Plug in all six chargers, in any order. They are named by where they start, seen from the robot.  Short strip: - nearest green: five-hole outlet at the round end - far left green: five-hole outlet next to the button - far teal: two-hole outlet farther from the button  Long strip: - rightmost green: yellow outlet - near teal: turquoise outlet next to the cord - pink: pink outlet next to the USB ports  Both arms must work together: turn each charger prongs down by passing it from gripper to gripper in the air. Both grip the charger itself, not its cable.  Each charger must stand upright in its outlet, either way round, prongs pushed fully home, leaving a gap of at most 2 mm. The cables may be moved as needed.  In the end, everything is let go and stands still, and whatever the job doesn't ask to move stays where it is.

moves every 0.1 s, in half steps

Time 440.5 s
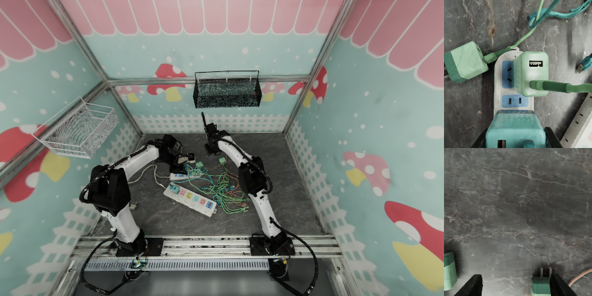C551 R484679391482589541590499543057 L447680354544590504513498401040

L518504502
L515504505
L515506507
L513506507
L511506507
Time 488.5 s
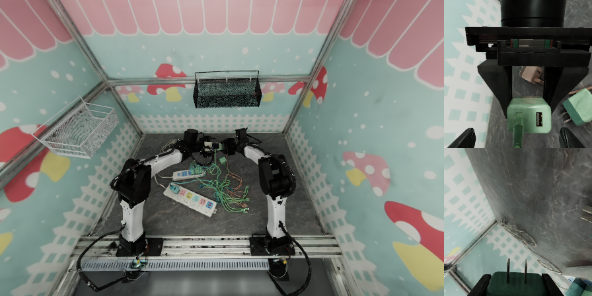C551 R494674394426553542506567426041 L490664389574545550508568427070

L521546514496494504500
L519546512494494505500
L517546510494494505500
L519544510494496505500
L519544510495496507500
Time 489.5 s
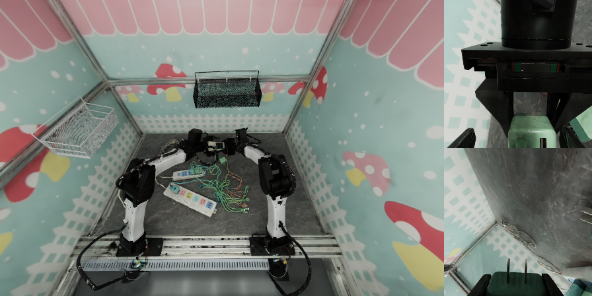C551 R494674394427554542506567426041 L495664390574545550508568427070

L501546508495496507500
L501544506495496507500
L500534500494496505500
L498522500
R498496500 L498516500
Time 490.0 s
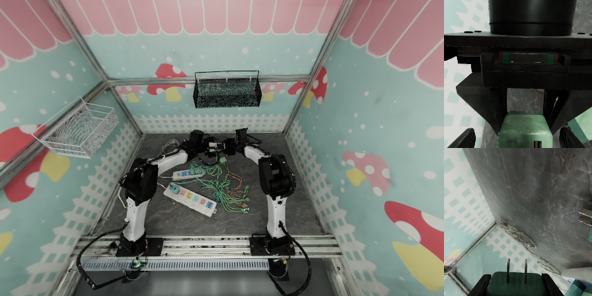C551 R494675394427554542506566425041 L495668391572547551509567426070

R498496500 L498514498
R498496500 L498514498
R496496500 L498510498
R496496500 L500510498
R498496500 L500510498
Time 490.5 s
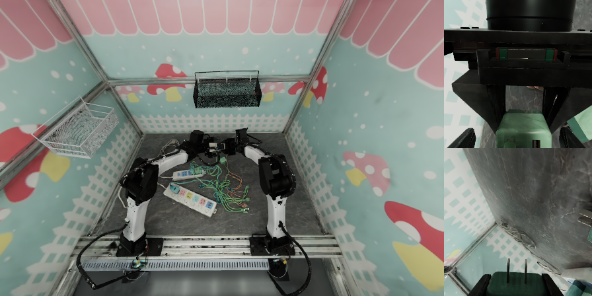C551 R495675394428554542506566425041 L495669392572547551509567426070

R498496500 L500508498
R498496500 L498506498
R498496500 L498504498
R498496500 L498504496
R498496500 L500504496
R498496500 L500504498
R498496500 L500504498
R498496500 L498504498
L500504496
L500504498
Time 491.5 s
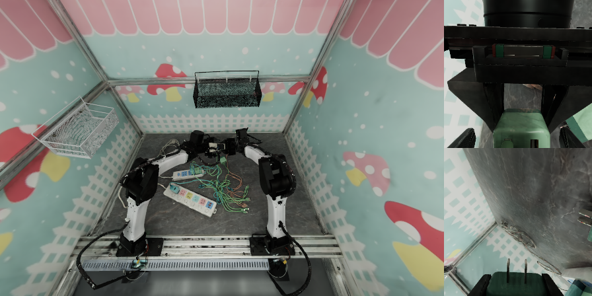C551 R495674394427554542506566425041 L495669392572547551509567426070

L500504498
hold
hold
hold
L502506496500500500482
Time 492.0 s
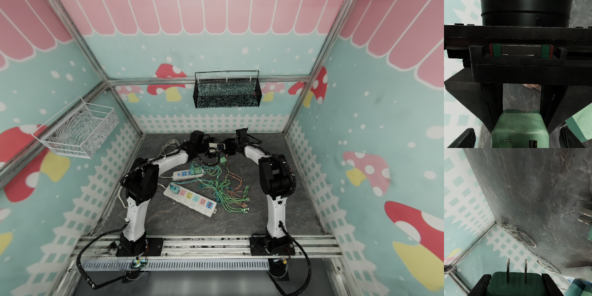C551 R495674394427554542506566425041 L495670391572548551508566426066

L503510494500500500482
L504506496502500500460
L502496502502500500460
R496496500 L500500500500500500460
R496496500 L500500498498500500461
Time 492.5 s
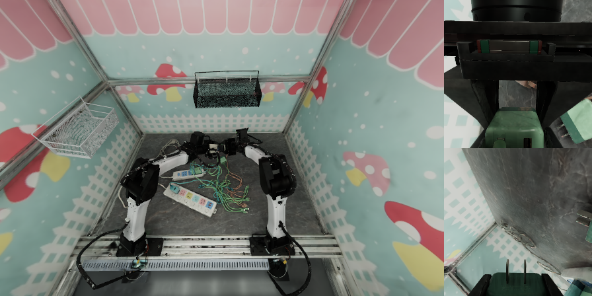C551 R495675394427554542506566425041 L496671391571548551508567426041

R496496500 L502500498498500500461
R496496500 L502500498498500500461
R496496500
R496496500
R496496502
R496496502
R496496500
R496496502
R496496502
R496496502
R496496502
R496496502
R496498502
R496498502
R498498502502500502518
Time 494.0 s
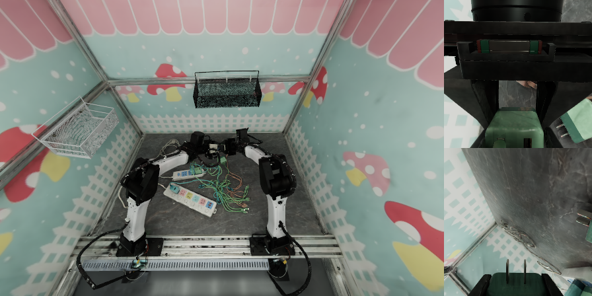C551 R495675394427554542506566425041 L496671391571548551508567426041

R498496502502500502518
R498496502502500502516
R500504496 L502494502
R500504496 L502494502
R500504496 L502494502
R500504496 L502494502
R500504496 L502494502
R521490486 L502494502
R540476478 L502494502
R571454461507490485500 L502494502
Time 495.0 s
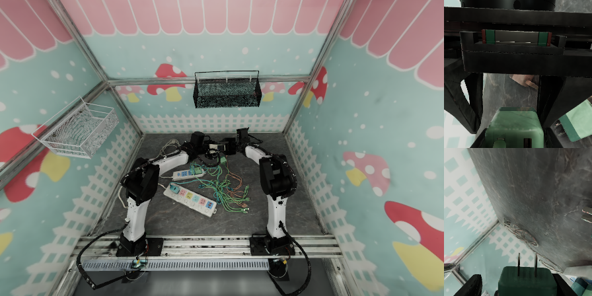C551 R496672393426552542506567426057 L496671390571549550508566425041

R599436448513486473500 L502494502
R580454458531468443500 L475494509494490499490
R558484480544454417500 L447498515484478500490
R535532491536454412500 L402490524472458499490
R526580481518460414500 L364478531464442498490
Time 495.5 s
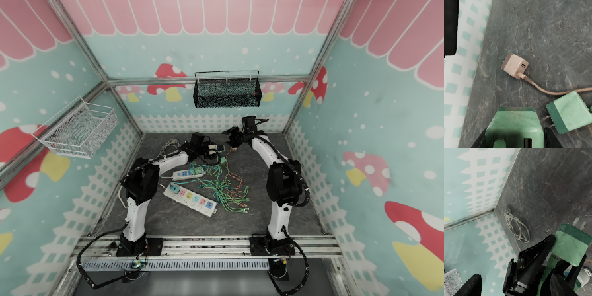C551 R501651392431555546539583460058 L491676390566557550513556418041

R530622475500466418500 L330458531459426496490
R538636478492472420500 L317432524463418496490
R542624480495472424500 L321422501463412492490
R542606478497470426500 L327430481459406490490
R540594476497468428500 L345448453452398487490
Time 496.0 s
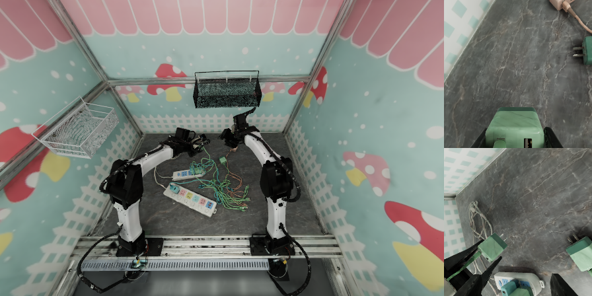C551 R498658392443571541572567484058 L460673391539573556555531422041

R540594476497468428500 L361460431448392485490
R541598472493466428500 L395468408450388483490
R545602469491464427500 L419470393452384483490
R549600467491464427500 L442472379458378484490
R551598465491462427500 L465474365462376486490
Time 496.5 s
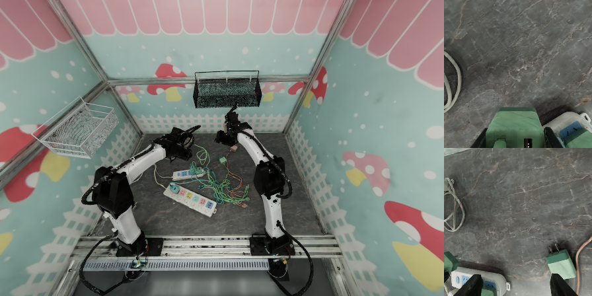C551 R495660391455581539589543513058 L447671374511589544595504468041

R553598463489462429500 L473498364473388491490
R553598465487462431500 L465518371483398496490
R557604464485464433500 L458534404492426501490
R559608464483466433500 L466532439500452502490
R559608464484470437500 L468530465500472502490
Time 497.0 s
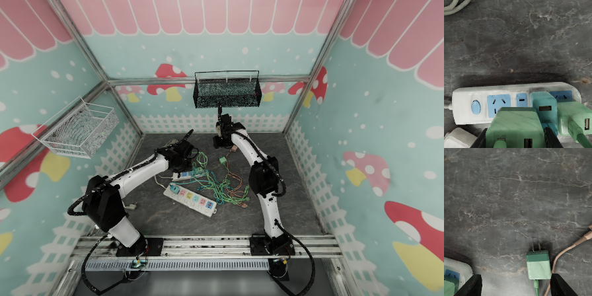C551 R493666389468588536590517539058 L446675355497592538599498514041

R557606466484472439500 L471528475498484504490
R559602468481482450500 L470530477495492507490
R561606470478492458500 L477514488499496506490
R565614469476502464500 L482502500
R563618470475506468500 L482498504
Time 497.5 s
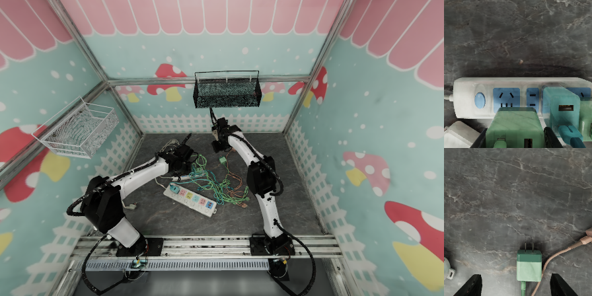C551 R494672387475591534586505550058 L444680352494594535598500518040

R560600474477506472500 L482498504
R556572480482506476500 L482498502
R554562481484506475500 L482498502
R556564476482508476500 L482498502
R558566474479508474500 L482496502
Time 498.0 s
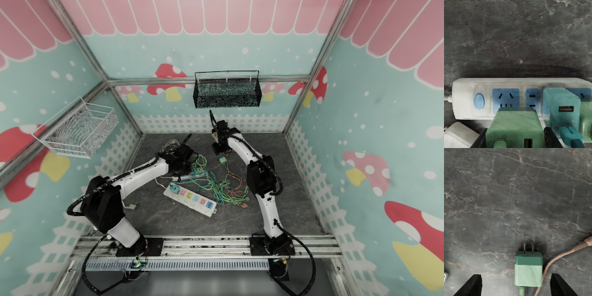C551 R494676388476591534586504550058 L444680352494593535598500518040

R558564474479508474500 L484494502
R554556475480506478500 L488492503
R542550474480504482500 L488492503
R532542477483504486500 L490490503
R521526484487504491500 L492492503
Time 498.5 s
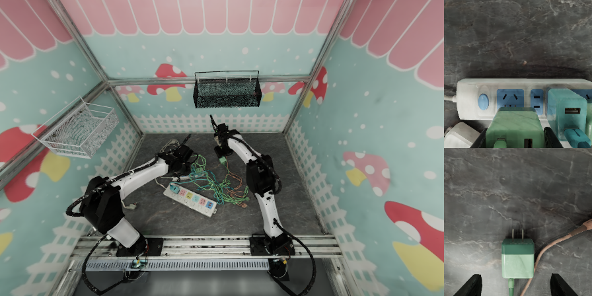C551 R499682385485595528587500549058 L443680352492593536598501518040

R509510489494502497500 L496494502
R501498494
R498494500
R496492500
R496492502
R496492502
R498492502
R498492502
R498492502
R498492502
R498492502
R498492502
R498492502
R498494502
R498494502
R498494502 L496502498
R498494502 L490506499502500502490
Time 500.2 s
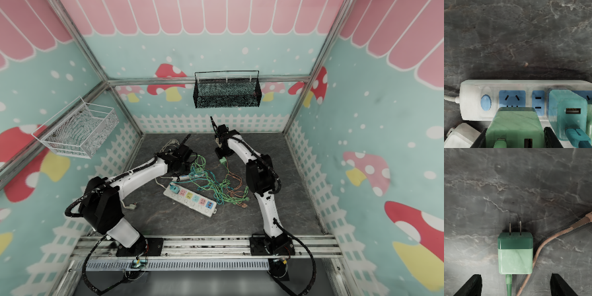C551 R500684384487596526588499548058 L442680352492593536598501518040

R498494502 L490508499
R498494502 L492510499
R498494500 L496510500
R498494500 L496510500
R500494500 L496508500
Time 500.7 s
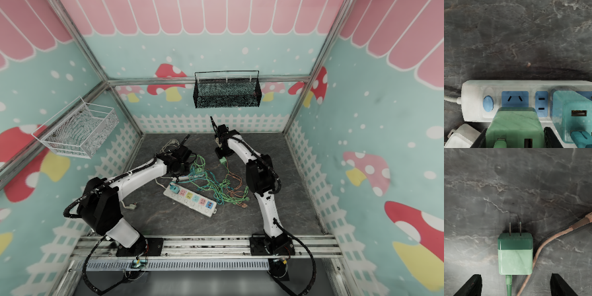C551 R500684384487596526588499548058 L442680352492593537598501518040

R500494500 L496508500
R500496500 L496506500
L496506500
L496506500
hold
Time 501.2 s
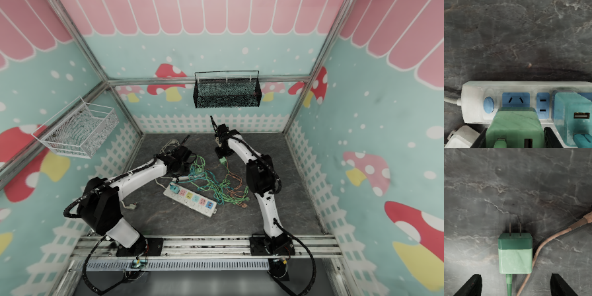C551 R500683384486595527588499548058 L441681352492592537598501518040

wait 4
L500504498
L498506498498500502490
L500508498
L500508500
L500512500
L500514498496500502490
L500512498
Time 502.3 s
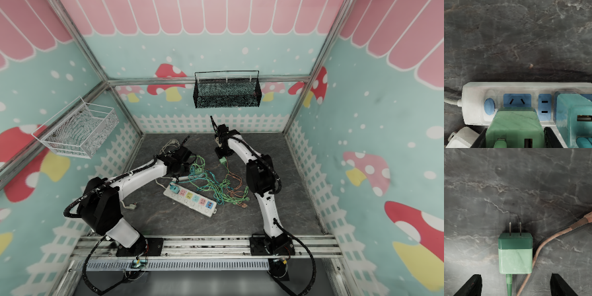C551 R500683384486595526588499548058 L441681352491592538598502518040

L500512500
L500512498
L500512500
L500512500
L500512498
L500510500
L502506500
hold
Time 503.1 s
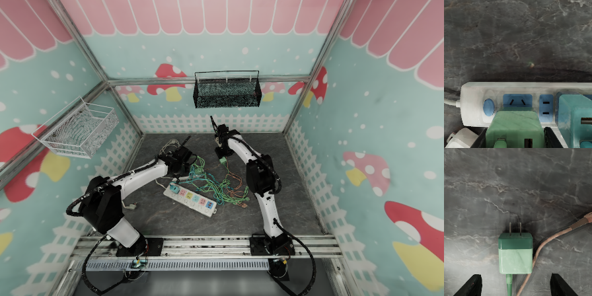C551 R500683384486595526588499548058 L441683352490593537598503518040

hold
hold
hold
hold
hold
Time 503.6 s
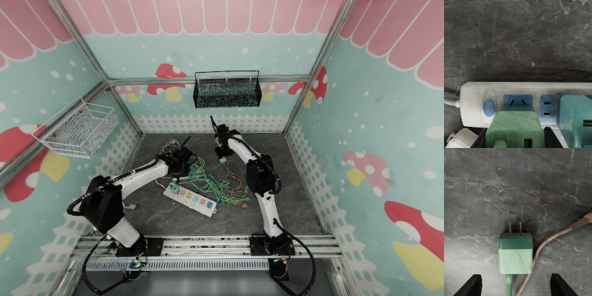C551 R500683384486595526588499548058 L441683352490593536598503518040

hold
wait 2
R495516507 L500506498
R489532511 L499516494
R485550515500500498495 L499524492498500502490
R486570517498500498495 L497530488
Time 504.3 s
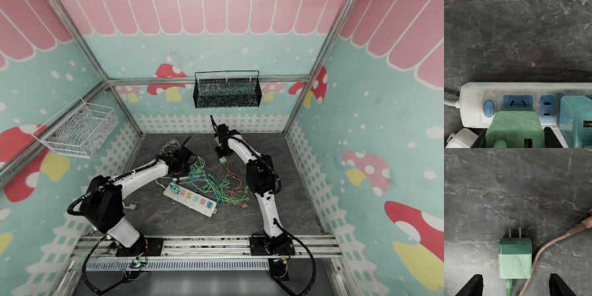C551 R499683386485594529588499548054 L441683352490593536598503518040

R490582517 L494536484494500503490
R493592515494502497500 L490542481492500505490
R493586509491500495500 L488546477488500505490
R493576509494500497500 L487552473487500507490
R495560507494500497500 L485558465483500508490
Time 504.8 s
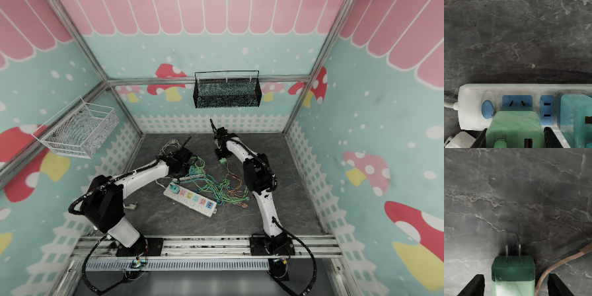C551 R498691388485595528588499548053 L441685352490592537598503518040

R496548504 L484564459479500508490
R496542502 L482570456477500508490
R496540500 L481576450475500509490
R498540500 L481572450475502509490
R498540500496500496500 L478578444471502509490
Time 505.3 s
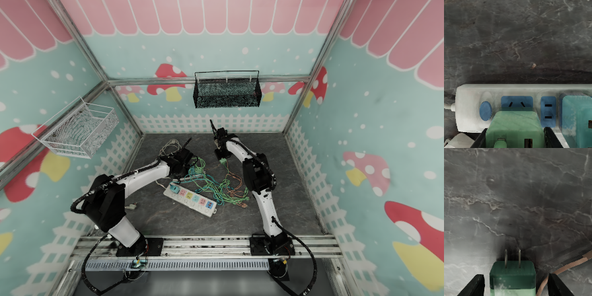C551 R498694388486595528588499548053 L441686352489592537598504518040

R498534500 L478576444471502509490
R498518500 L478576444473502509490
R498504502 L484560455478500506490
R498496502 L489548465482500504490
R498496500 L491538473486500503490
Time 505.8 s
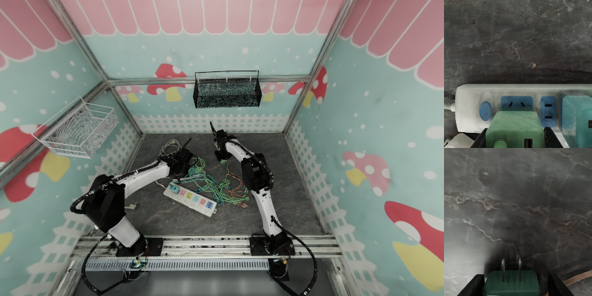C551 R498697388486595526588499548053 L441686352489592537598504518040

L494532478490502503490
L494530478490502501490
L496524482492500501490
L496520484494500501490
L497514488
L499510490498500500490
L499506494
L502500496500500498490
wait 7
R502500500 L494500497500504498490
R502502498498500500500 L490498497500506498490
L486498497500508498490
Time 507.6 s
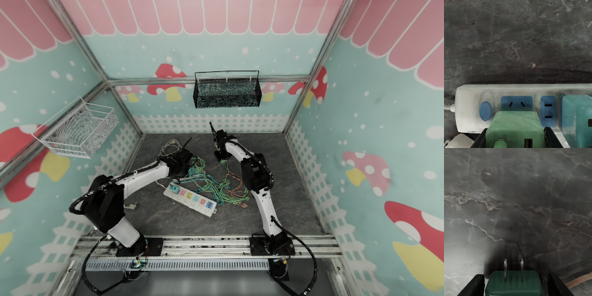C551 R498697388486595526588499548053 L441686352490592537598503517040

L480498496500510498490
L476498496500510500490
L472498497500512502490
L480498500498508502490
L486498499500506502490
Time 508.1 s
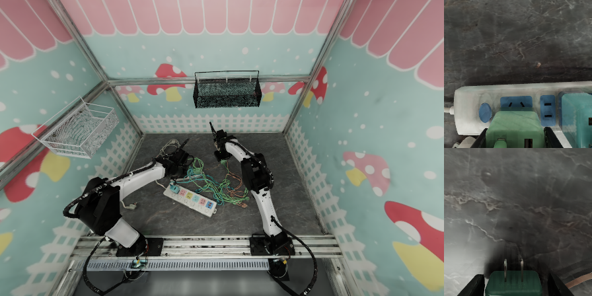C551 R498697388486595526588499548053 L438686352493592538599502513040

L490498499
L490498499
L490498499
L490498499
L492498501
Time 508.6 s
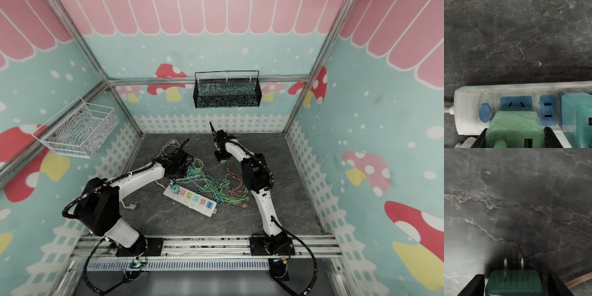C551 R498697388487596526588499548053 L438686352493592538599503512040

L494498501
L496498500
hold
hold
hold
hold
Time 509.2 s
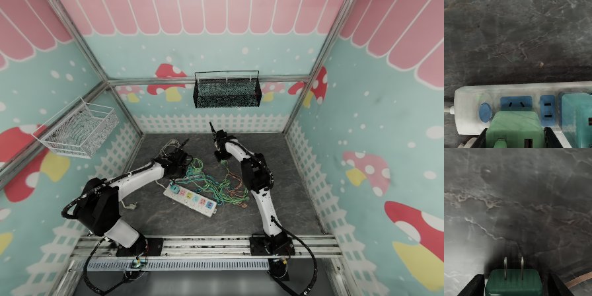C551 R498697388487596526588499548053 L437686352493592538599503511040

R500500500500500500460 L498498500500500500517
R500500500500500500460 L500500500500500500517
R500500500500500500461 L500498500500500500515
R500502500500500500461 L504500500
R500500500500500500461 L505476489500504498500
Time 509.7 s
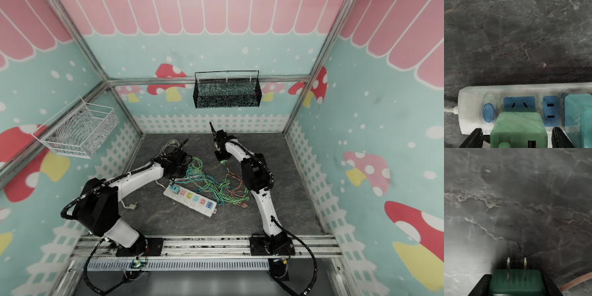C551 R498697388487596526588499548040 L436686352492592538599504511056

L504450482500508496500
R495486509517500508490 L493402475499518494500
R492470517534500519490 L488362475501528492500
R494428521565508532490 L489328491501528492500
R497386526590514541490 L498314502501526494500
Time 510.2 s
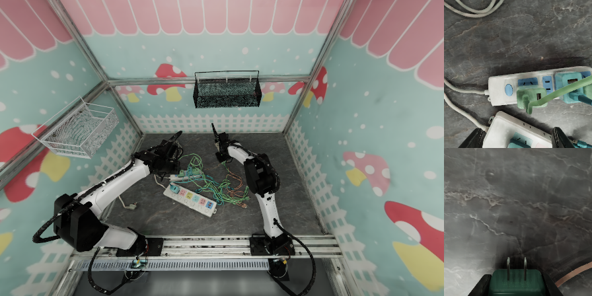C551 R499696386481590539588499547040 L432663349497592540600502502056

R506356540589538552490 L512318495498530496500
R512330563582560562490 L516332482494534501500
R518360563546572582490 L529364465495562509500
R531392545516574599490 L540388456500588516500
R536424521489570612490 L562420456510612521500
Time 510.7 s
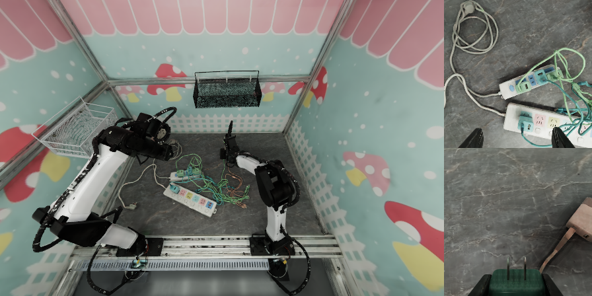C551 R504681390473568568596524514040 L434628346508589546596506472056

R543446506473566617490 L581436468520624522500
R531454489461560618490 L628458493532624521500
R518454478457554619490 L661462518546618516500
R513450473451552617490 L691478544549598503500
R513450467447550616490 L705494566550580493500
